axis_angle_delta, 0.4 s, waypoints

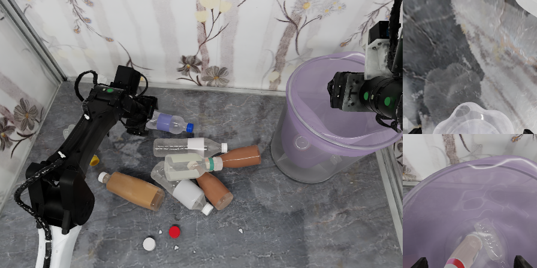R 516 -275 335, 72 4 -69, 6 -100 0, 68. L 588 200 34, 33 -25 -91, 92 -14 38, 75. Camera 149 -9 751, 49 5 -87, 9 -100 -1

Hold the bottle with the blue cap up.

right position: 0.0 0.0 0.0; gripper: 6.8
left position: 0.3 -0.6 0.2; rotation: -0.48 -0.85 -0.23 0.6; gripper: 7.7
